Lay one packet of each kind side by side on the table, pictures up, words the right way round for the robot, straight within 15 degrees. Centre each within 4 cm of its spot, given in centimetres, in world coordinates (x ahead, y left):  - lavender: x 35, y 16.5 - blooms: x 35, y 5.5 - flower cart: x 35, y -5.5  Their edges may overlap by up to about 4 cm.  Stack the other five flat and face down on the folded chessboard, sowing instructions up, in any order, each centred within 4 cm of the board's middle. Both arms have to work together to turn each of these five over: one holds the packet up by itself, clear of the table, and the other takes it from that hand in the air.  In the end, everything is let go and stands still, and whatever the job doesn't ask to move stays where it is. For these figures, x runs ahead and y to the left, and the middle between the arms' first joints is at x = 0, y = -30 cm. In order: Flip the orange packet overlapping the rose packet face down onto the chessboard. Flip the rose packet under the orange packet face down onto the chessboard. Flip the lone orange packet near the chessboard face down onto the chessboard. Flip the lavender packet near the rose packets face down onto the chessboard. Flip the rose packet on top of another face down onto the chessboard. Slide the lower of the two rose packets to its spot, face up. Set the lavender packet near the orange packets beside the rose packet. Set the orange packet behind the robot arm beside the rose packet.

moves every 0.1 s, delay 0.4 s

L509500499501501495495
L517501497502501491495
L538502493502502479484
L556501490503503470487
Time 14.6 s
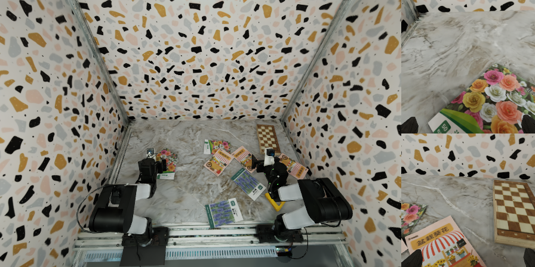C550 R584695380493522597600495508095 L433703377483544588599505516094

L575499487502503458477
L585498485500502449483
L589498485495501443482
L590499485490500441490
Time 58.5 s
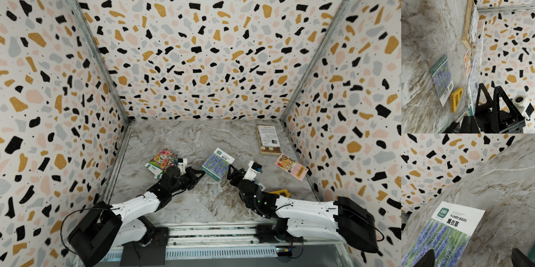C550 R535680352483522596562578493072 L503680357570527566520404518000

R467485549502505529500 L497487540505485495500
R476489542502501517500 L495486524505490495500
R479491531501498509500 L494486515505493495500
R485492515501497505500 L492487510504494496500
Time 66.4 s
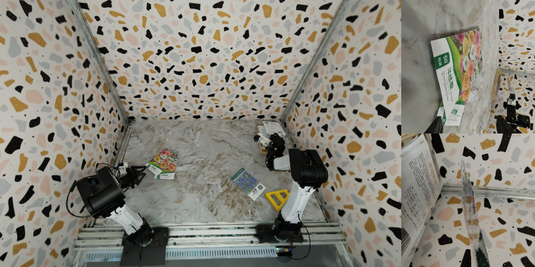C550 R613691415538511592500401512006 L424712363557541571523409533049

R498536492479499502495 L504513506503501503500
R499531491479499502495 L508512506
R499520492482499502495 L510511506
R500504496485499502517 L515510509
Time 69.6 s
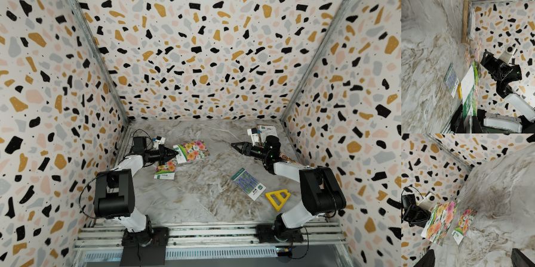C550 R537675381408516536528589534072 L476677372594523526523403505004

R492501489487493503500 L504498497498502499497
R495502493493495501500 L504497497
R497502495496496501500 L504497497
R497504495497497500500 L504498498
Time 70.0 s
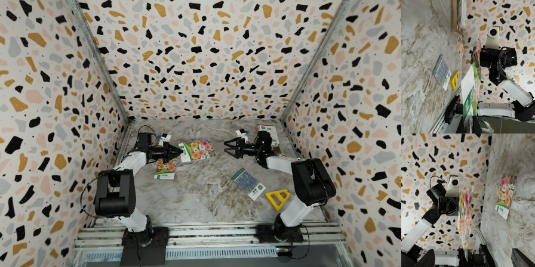C550 R530674377402511517513599506072 L478676371595522523521402505004

R497505495497497500500 L502498499
R498505496
R498504496
R499503498
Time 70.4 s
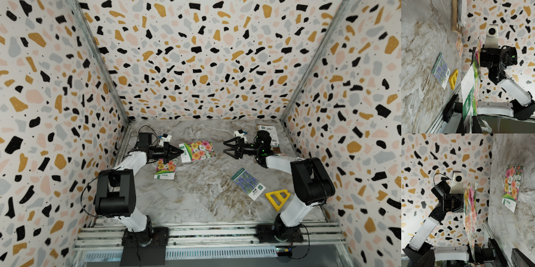C550 R529673377402511515511599502072 L478675370595521521521402506004

R500502499
hold
hold
hold
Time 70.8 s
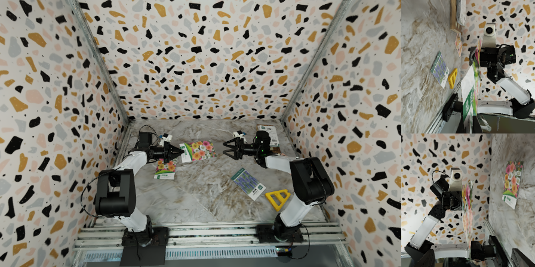C550 R529674376401511513511599501072 L479675370595521521520402506004

R490505501501500501500
R480508502501500503500
R467509504500501503489
R462505507501503503489
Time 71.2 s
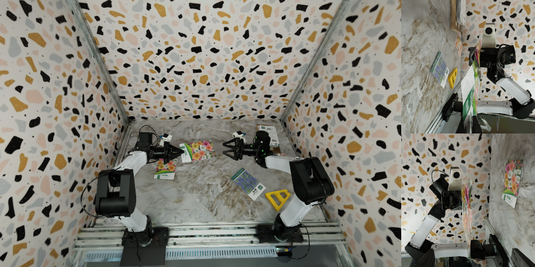C550 R529674375401511512511599500072 L479675370595521521520402506004

R467498510502504502474
R473492514504505502479
R485489515504506502467
R493492512503506502477
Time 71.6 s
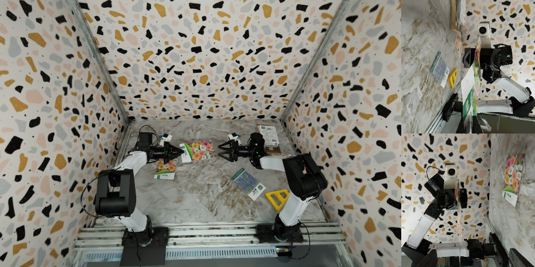C550 R519680374401510508510599497062 L479675370595521521520402506004

R498495509502505502471
R498496508502504501482
R498496507501504501495
R498496507501504501500
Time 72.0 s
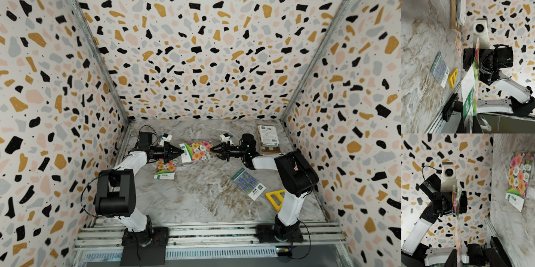C550 R512679375401509508509600499013 L479675370595521521520402506004

R498496507501504501500 L500500500500500500517
R499496507501504501500 L500500500500500500517
R499496507501504501496 L497499499500500500533
R500496506501503501496 L494499499500500500521
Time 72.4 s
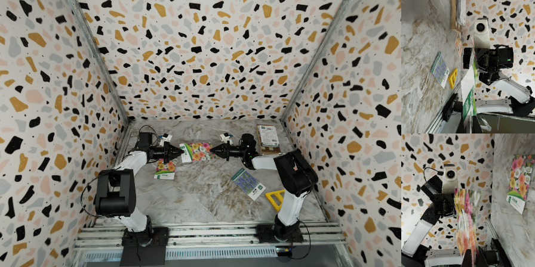C550 R512679375401509509509600500005 L479675370595521521520402506004

R507494506504503501496 L492499498500500500514
R513492504507503500496 L490499497
R527491507518505498496 L486501494500499501507
R541490509529508495496 L484502492502499503505
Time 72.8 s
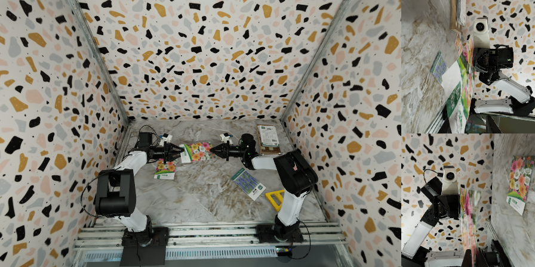C550 R512679376401509511509600499005 L478674370596521521521402505041

R554490512545511490496 L486508487510499511500
R560491513557513485496 L490514483518498519500
R560496515564514479496 L494524478530498533500
R560500516567515474496 L496532474539498544500
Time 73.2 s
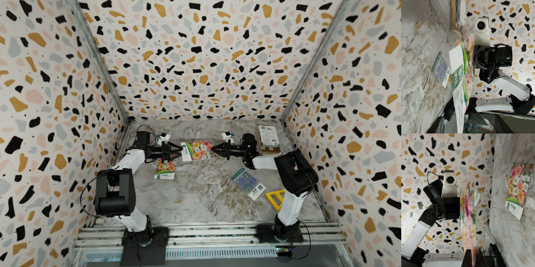C550 R519678380402508518511598514005 L474674369595523522522403503048

R559501518569515468496 L493538478544499554500
R560499518569515464496 L487542486546498559500
R560497518568514459496 L478541495544496562500
R560497518566515455496 L471539501542494563500
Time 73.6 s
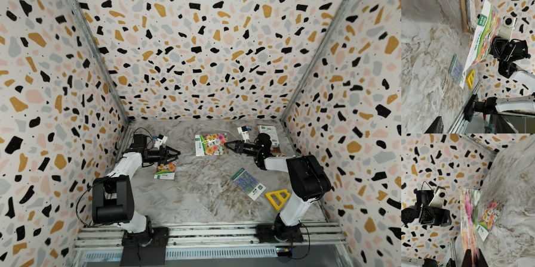C550 R538677387408509539533572561005 L474679361586541530549416477048

R560498517563514451496 L467532506538492563500
R560500517560515447496 L463527509536490562500
R561501517556514444496 L460524510533489562500
R560501517553515441496 L456522510532488563500
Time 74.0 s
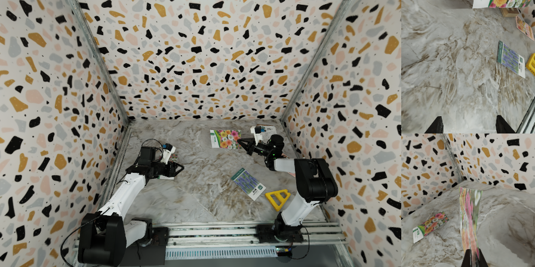C550 R557677395420509559559506580005 L474690353557566549580470448048

R561503518548515438496 L454521507531490566500
R562505520543516437496 L452520505530491569500
R567512523533518442496 L453516503527491566500
R571516526526520448496 L456509501525491561500
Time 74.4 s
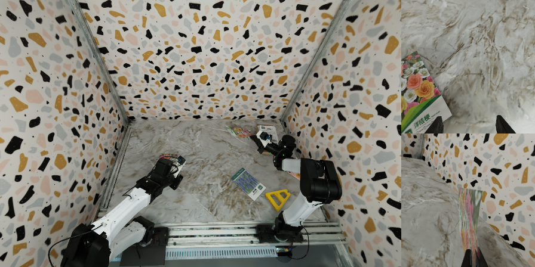C550 R576677401435509576554436554005 L470700351518572567576534444048

R569520524516521461496 L464497502522491546500
R564523522510521472496 L472490502519491533500
R550518516506517483496 L479484503516492518500
R538513512504513490496 L485485502513493510500
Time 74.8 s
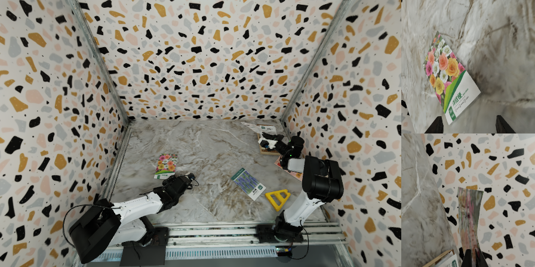C550 R593680408453511588521405523005 L462712349480561577538577449048

R523504506503508494496 L488486502511494505500
R514498502503505496496 L490490501509495503500
R508496500502502498496 L491491500507496502500
R506498499 L491492500507496502500
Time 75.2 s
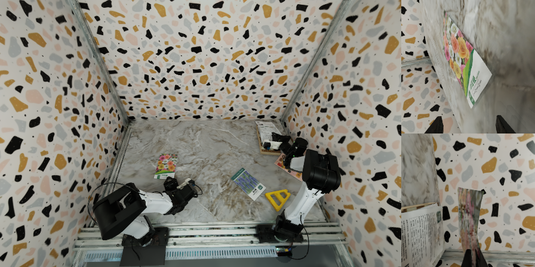C550 R610689415473513595503401514005 L458711349464546581517589458048

R506499499 L492494499506497502500
R506500498 L493496499504497501500
R505500499 L496497499503498500500
R502500499 L498498500
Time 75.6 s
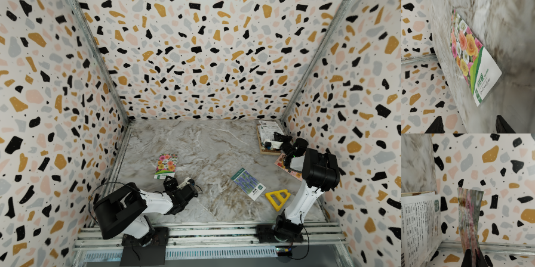C550 R611688415475511596501401512005 L457710349461542582516591462048

hold
hold
hold
hold
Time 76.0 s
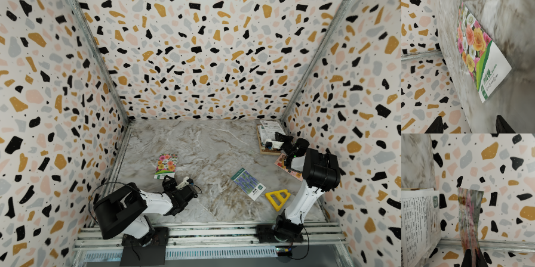C550 R613688415476511597501401512005 L455709349459538583516592465048

R499514500499500500496 L501504502
R500529500498500500497 L501509503
R499538499493500501496 L500513505499499500500
R499539498488500501496 L500515505
R499528497485500501496 L500514506
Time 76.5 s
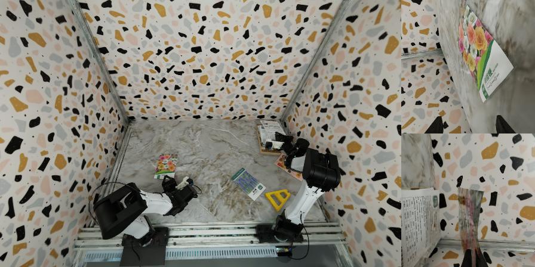C550 R613688415476511597501401512005 L455709349459538583516592466048

R499526496482500502496 L500512505
R499520495482500502497 L500512505
R498513494484501502497 L500512504
R498500496486501501519 L500515505
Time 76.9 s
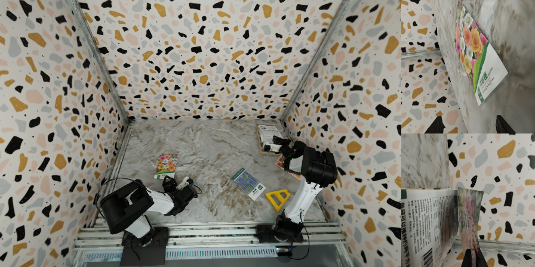C550 R613699415476519595501402520005 L455712350458538583517593466048

R498492499487501501519 L501517505
R501490490488500501528 L500516508
R502491479489500502514 L499512511
R504489463491499502521 L499507513
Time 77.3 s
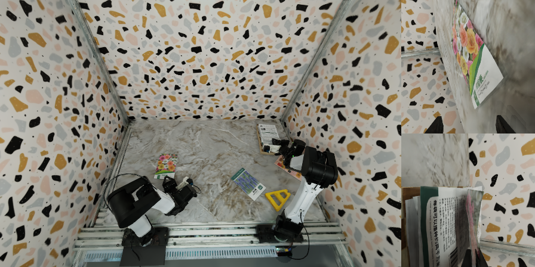C550 R614704415476532592502406534009 L454715351458537583517593467048

R506487453493499502514 L500506513497503500500
R501488459494498502508 L500506513497503500500
R494488472495497503500 L500507513496504500500
R491481479496496503500 L498506516496504500500
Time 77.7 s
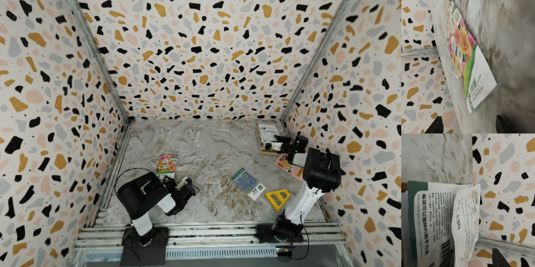C550 R616699413478539589502409540043 L452718353456536582518593468048

R490474478496496504500 L497506518496504501500
R493463477497496503500 L499505515497504501500
R496456477498497503500 L503505511497505501500
R496464481497497503500 L506502507497506500478
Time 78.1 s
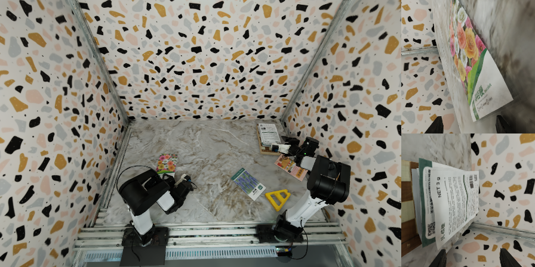C550 R619693404480541589502410543051 L451718357456537582519593468048

R493477483496497503500 L506499505497505500478
R491493487495497504500 L505497503497504500469
R491500490496497504500 L504495503497503500480
R492499492497497503500 L504497502497503500485
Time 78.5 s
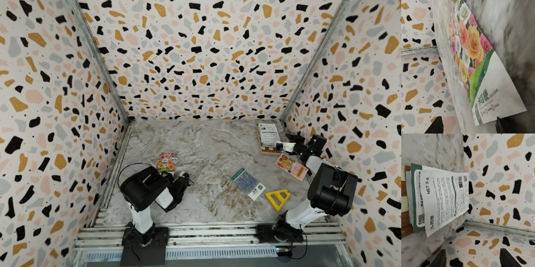C550 R620679399480540589502409541051 L449718360456537582518593468038

R493497494499497502500 L503500502496503501500
R493495495500497502500 L503497502496503501500
R494494496500498502500 L504491503497503501500
R495494496 L498481501497502500500
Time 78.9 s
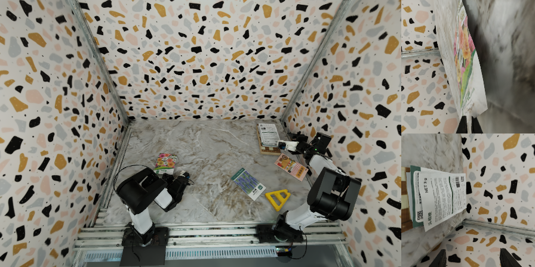C550 R620678397478543588503411545051 L449715360457537582518593468001

R496495497 L492474498496502500500
R498498499 L476473492493501499500
L464478485489501500500
L455492478486501501500
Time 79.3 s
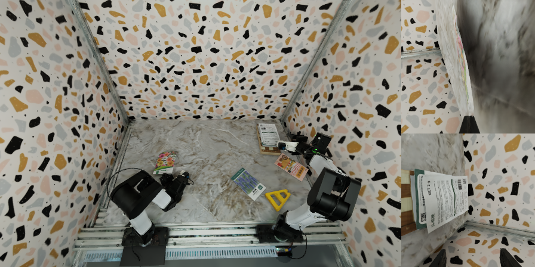C550 R619678396477543587503411545051 L449712360457537583518593468000

L455506474482503502500
L468516478482506503500
L482517484483508503500
L497517492486509502500
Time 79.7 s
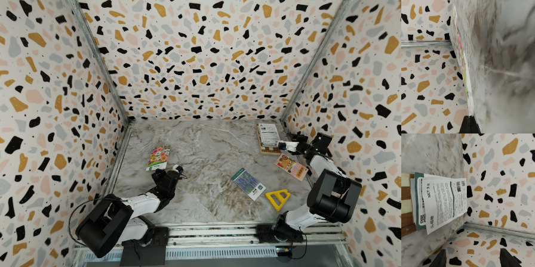C550 R618677396476543587503411545051 L435697357453537581527593473000

L505513496489509501500
L506511499492507501500
L506507500495506500500
L505504501497505500500
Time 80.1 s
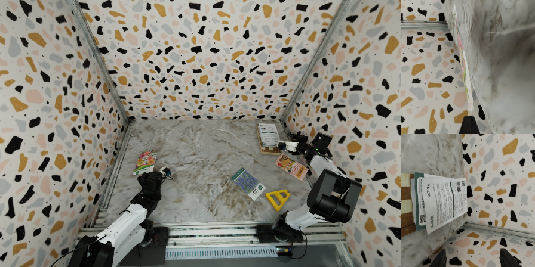C550 R618677396476543587503411545051 L427699351453544576526590464000

L504504501497504500500
L503503501498503500500
L502502501
hold
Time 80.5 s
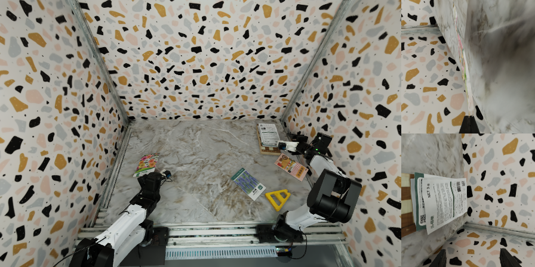C550 R618677396476543587503411545051 L428701351455547576524588460000

hold
hold
hold
hold
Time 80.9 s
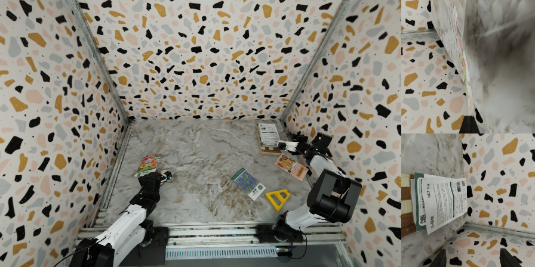C550 R618677396476543587504411545051 L428702351457548576523588458000

L496507499498500498500
L493516498496500497500
L495523498494500496500
L501526500494502496500
L504524503496502496500
L504522504499502496500
